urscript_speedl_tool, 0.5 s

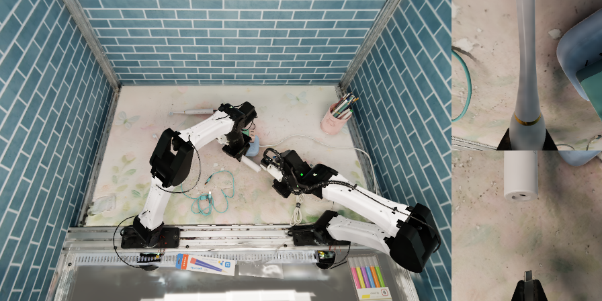R 198 842 341, -23 91 34, 64 -12 75, 8. L 69 848 448, 24 96 -12, 65 -6 75, 23. Camera 930, 1 87 49, 100 -1 0

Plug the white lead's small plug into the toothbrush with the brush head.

speedl(in_tool([0.001, 0.000, 0.002, 0.00, 0.00, 0.01]), a=5) # right
rq_move(255) # right
speedl(in_tool([0.000, 0.001, -0.001, 0.01, 0.00, 0.00]), a=5) # left
rq_move(255) # left
